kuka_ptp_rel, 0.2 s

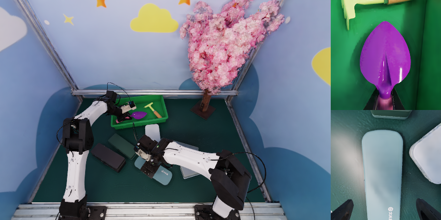R joints 58 99 71 -47 0 -4, 205 -5 73, 13 20 -97, 85 -53 0, 91. L joints -5 142 121 -50 31 57, 533 167 38, 22 -55 -81, -93 -38 0, 17. Camera -58 -57 808, 65 -2 -76, -1 -100 1

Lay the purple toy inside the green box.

R: PTP_REL {A1 -0.05, A2 -0.19, A3 -0.15, A4 0.01, A5 -0.04, A6 -0.04}
R: GRIP(91.7)
L: PTP_REL {A1 0.05, A2 0.33, A3 0.63, A4 -0.52, A5 -0.01, A6 0.19}
L: GRIP(0.0)
